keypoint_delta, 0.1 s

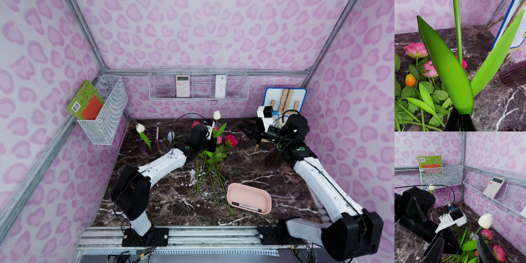R 180 496 447, -87 3 48, 48 1 88, 37. L 83 675 496, 58 53 62, 81 -31 -50, 4. Camera 885, -1 77 63, 100 1 0

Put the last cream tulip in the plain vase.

R500497500498498500505498507 L494454494532437499545431503
